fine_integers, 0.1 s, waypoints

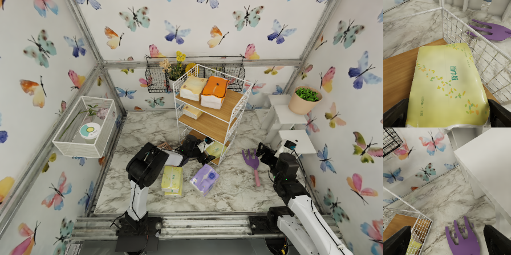R 296 -318 196, 94 -11 -32, -25 -88 -41, 89. L 371 -42 57, 36 -79 -50, -91 -41 0, 89. Camera -118 60 878, 63 0 -77, -1 -100 -1
29556,-31763,19560,-23061,6777,-17078,8940,37069,-4246,5682,19560,-12674,11361,8880

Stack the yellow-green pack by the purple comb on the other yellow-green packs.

29558,-31765,19584,-23054,6777,-17089,8940,38051,-5857,4082,19777,-12464,11347,8940
